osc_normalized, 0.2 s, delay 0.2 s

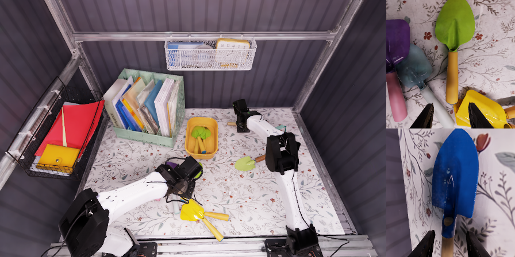R 607 -229 25, 54 -27 -80, -82 3 -57, 37. L 217 101 89, 30 -10 -95, -35 -94 -1, 42. Camera -111 66 883, 63 -1 -78, -2 -100 -1

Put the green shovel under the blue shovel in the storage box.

[-0.301, 0.130, 0.051, -0.043, 0.084, 0.305, 0.14, 0.000, 0.000, 0.000, 0.000, 0.000, 0.000, 0.03]
